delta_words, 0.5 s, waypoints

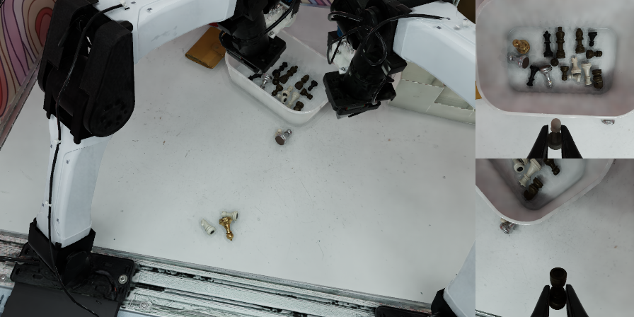R 193 588 424, -3 99 11, 98 0 22, 16. L 44 595 539, 19 95 25, 75 2 -66, 14. Camera 717, 0 87 49, 100 -1 0

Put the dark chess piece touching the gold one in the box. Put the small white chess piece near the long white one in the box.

R left 8 up 3 away 38 tipnear 1 cw 11 tipleft 1 close 16 L right 30 down 39 away 82 tipaway 7 cw 8 tipright 1 close 14
